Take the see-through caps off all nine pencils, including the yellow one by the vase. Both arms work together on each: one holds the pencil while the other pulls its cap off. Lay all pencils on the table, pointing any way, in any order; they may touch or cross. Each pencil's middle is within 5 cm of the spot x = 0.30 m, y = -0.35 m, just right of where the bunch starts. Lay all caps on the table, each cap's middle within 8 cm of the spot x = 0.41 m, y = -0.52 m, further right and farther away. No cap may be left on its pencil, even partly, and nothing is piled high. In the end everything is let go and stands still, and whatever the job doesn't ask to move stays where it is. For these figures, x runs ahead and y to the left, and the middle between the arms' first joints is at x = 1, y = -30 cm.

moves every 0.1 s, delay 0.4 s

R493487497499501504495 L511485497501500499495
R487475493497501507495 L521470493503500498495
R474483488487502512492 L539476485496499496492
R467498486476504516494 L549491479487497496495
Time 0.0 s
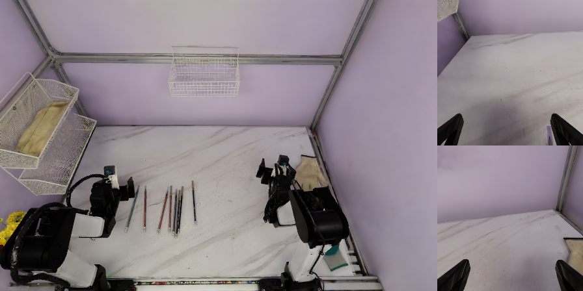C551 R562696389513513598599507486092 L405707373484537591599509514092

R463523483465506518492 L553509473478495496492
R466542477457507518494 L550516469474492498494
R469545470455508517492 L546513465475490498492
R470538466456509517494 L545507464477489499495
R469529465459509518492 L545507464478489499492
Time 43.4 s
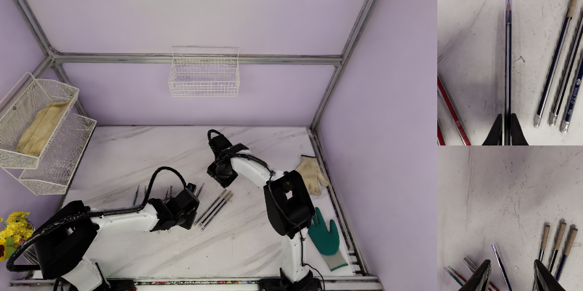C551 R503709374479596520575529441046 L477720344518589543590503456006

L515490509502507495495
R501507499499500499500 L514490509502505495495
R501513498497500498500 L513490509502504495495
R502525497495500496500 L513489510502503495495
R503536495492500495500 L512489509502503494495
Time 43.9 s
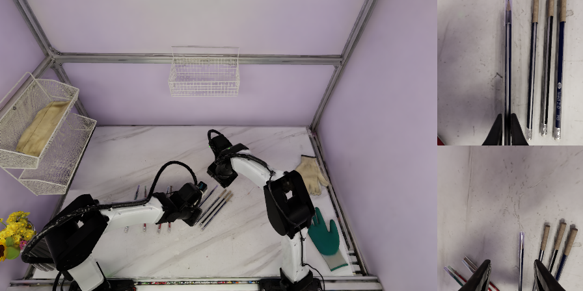C551 R503709374479596520575529441046 L482720345525589538580503441006

R504534495492500495488 L510491508502502495495
R503526496494500496488 L506495505502501497495
R502514498497500498493 L504497502
R501506499 L503498502
R501504500 L501499501
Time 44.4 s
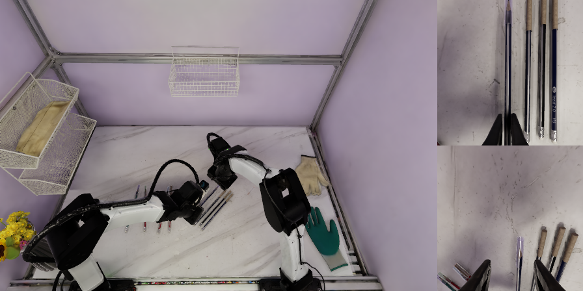C551 R504715373482597515576524439044 L484718347528588538579502439006

R501504499
R501504499
R501504499
R501504499
R501504499
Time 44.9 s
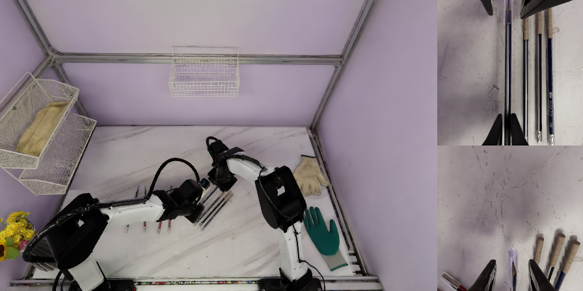C551 R504719373484598512576520438035 L485717348530587539578501438006

R501504499
R500502500
hold
hold
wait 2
R500500500500500500479
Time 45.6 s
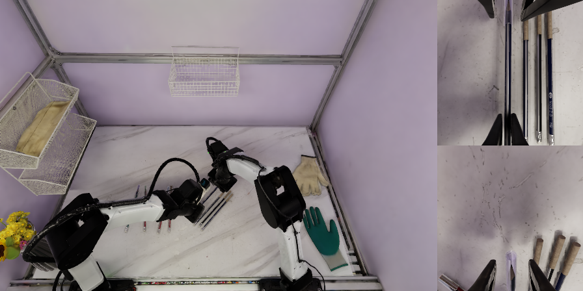C551 R505720372484598511576520438035 L485717348530587540578501438006

R500500500500500500479
R500500500500500500476
R500500500500500500486
R502500502500500500491
R503500504500500500491
R510499513500500500491
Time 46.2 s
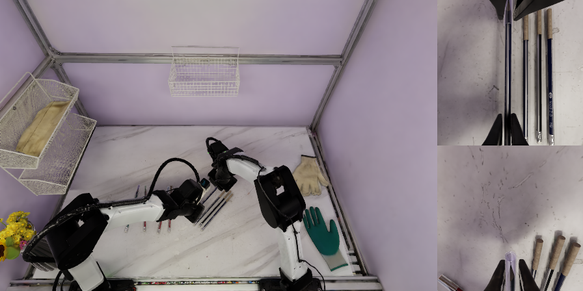C551 R505720372484598511576520438012 L485717348531587539578501438006

R516499522
R527499535
R535498543
R542488529501499498491 L502502497
R544478510500498496491 L505504494
R549489479494496492491 L506511494500500500507
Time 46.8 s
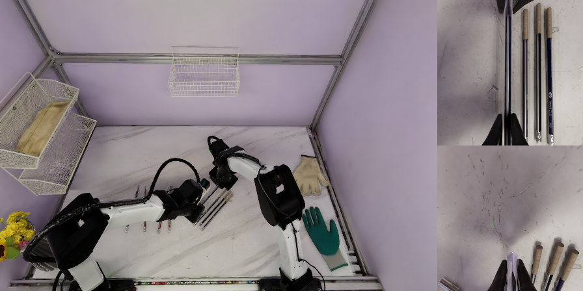C551 R507721375484598511576519438010 L485717348530587539578501438006

R554499463490496489491 L505517494
R547506461490496490491 L502519496
R538509470492497491491 L501516498
R522505484497497494491 L501509500
R511500493500497496491 L502505501
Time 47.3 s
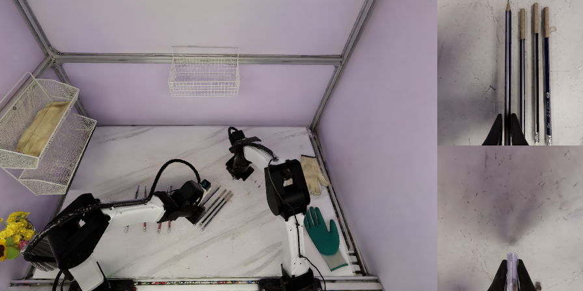C551 R525722383490599508575513435010 L486718347531587539578501437006

R506498495500497498514 L501503501501499499514
R506497496500498498508 L501502500500499499505
R505489498502499499514 L502494501501499498500
R504481499504499500506 L503486502503499496500
R497467500506499502513 L500473502504495495506
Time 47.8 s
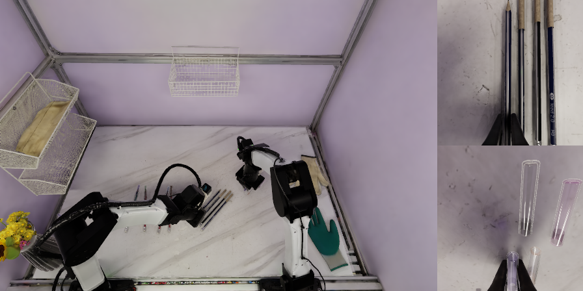C551 R535726374498600500577501436011 L486723346531587539578500437008

R491453502508499504509 L498461502505490493506
R467447504510499508513 L482466498504480494507
R445447505511499511509 L466479492501471496500
R422459505512499513509 L452498487497465500500
R414470504511500515505 L445508486495462502500
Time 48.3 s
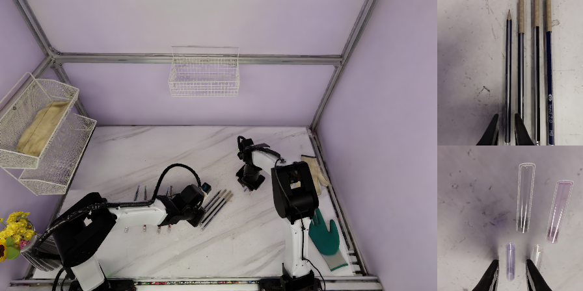C551 R536724374498600502577502437031 L487720347532585541579500439015

R427479505509502514500 L445512487496460502500
R442484509509504513500 L445512487497459502500
R461490510506504510500 L453510489499464501500
R474495509504504507500 L461508492500470501500
R484495508503503505500 L473504495502478500500
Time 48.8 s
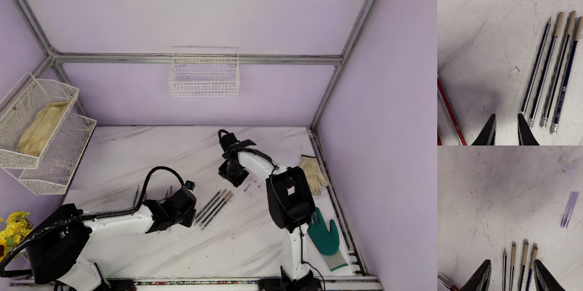C551 R514712374489599513579517442046 L475716343520585550595497468019

R487493506503501504500 L482501498502484500500
R489491504502500504500 L488498499502490500500
R491492504502500504500 L491497499502493501500
R492492504502500503500 L492497499501496502500
R492492503502500503500 L492497499501497502500
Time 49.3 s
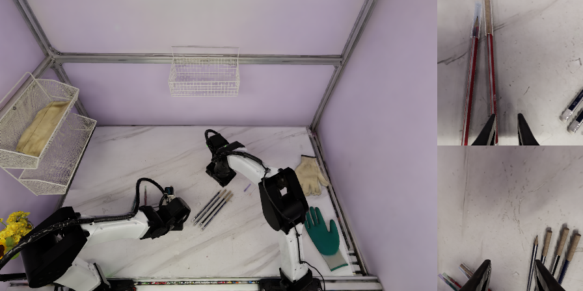C551 R503711376482597518576525440046 L462721339500586550600498504019

R492493503502499503500 L493497498501498502500
R494495501 L493497498501498502500
R497497500 L494497499
R499498500 L496498499
R500498500 L498499499
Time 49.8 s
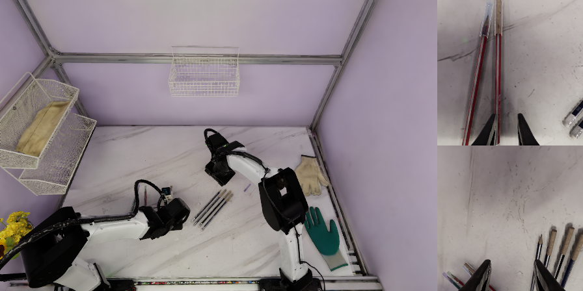C551 R501710377481596520575527440046 L461721339499586551599496509019

R500498500
R501498500
R501498500
hold
hold
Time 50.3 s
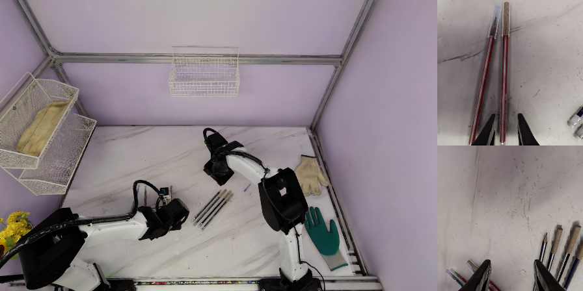C551 R500710377479596520575529440046 L459721339496586552599498511019

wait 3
L498505499499500502500
L496510497498500503500
L495513497497500504500
L495515496496500505500
L495516497496500505500
L495517497496500505500
L496514497496500505500
L496513497497500504500
L497511498497500504490
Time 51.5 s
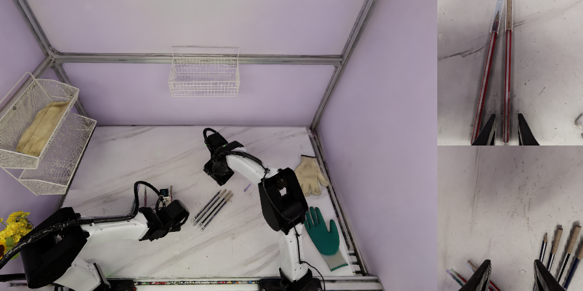C551 R500710377479596520575529440046 L458723338494586550599500511019

L497511498497500504490
L497510498497500503490
L496510498497500504500
L495510497497500504500
L495510497497500504500
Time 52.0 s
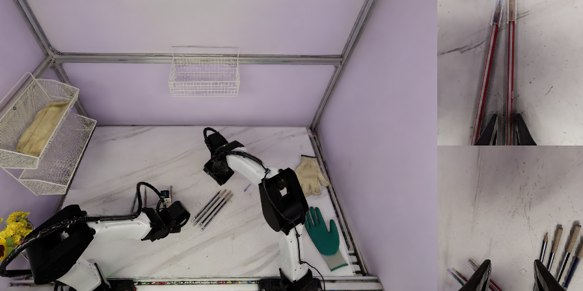C551 R500709377479596520575529441046 L458725338492587549599503511013

L495510497496500504500
L495510497496500503506
L496509496496500502490
L497508494496501501494
L502493497500501496495
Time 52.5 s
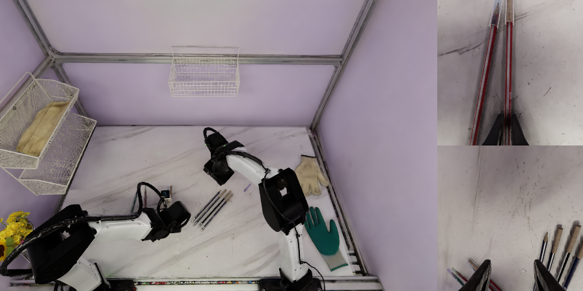C551 R500709377479596520575529441046 L458725338492586550599503511006

L506480500503501492495
L509475502503506492495
L512470505503511493495
L524471512503521495495
L532473518502529497495
L542476523502535497495
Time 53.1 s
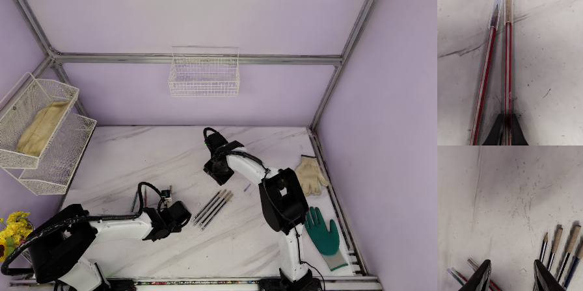C551 R500709377479596520575529441046 L458724338492586550599503511006

L549477527503538496495
L551484527503539496495
L551487526503540496495
L546485524504535495495
L541483522505531493495
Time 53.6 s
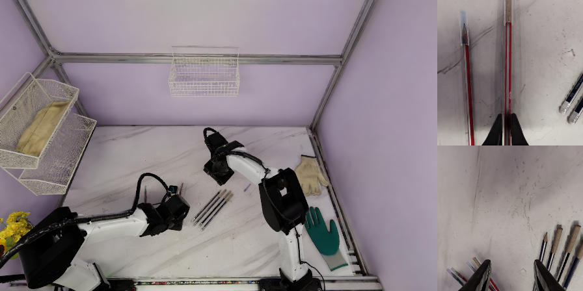C551 R500709377479596520575529441046 L464720340505588547599503484006

L533481518506523493495
L526482515506517493495
L520482513505511493495
L517481512505506493495
R500506499498501499500 L515481513505504493495
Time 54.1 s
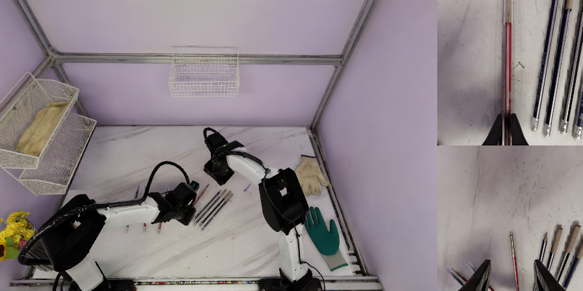C551 R500709377479596520575529441046 L476722346521590538585502447006

R501512499497501498500 L514481512505503493495
R502524497494501497500 L513481512505502494495
R503536496492501495500 L511483512505501494495
R503539495491501495488 L509486509504501495495
R503537495492501495488 L505491505503500497495
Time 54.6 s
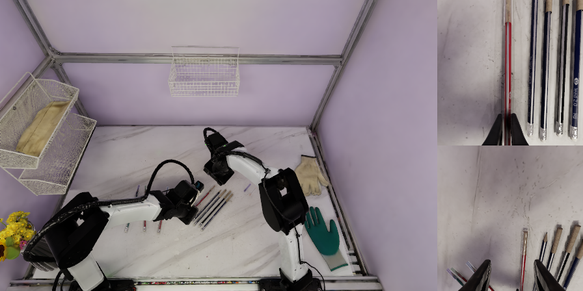C551 R500709377479596520575529441046 L478722347525590535579502439006

R502524497494501497493 L502493503
R502516498496501498500 L502494502
R501514498497501498500 L501495501
R500514499497500498500 L501495501
R501514499497501498500 L501496501
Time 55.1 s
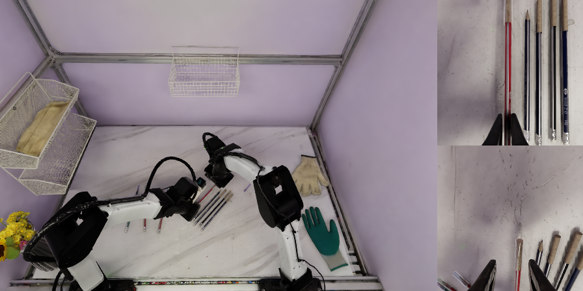C551 R501716376482597515576523439035 L481719349529588538578501438006

R501514499497501498500 L500498500
R501511500
R500505501
R499500502
R499498503
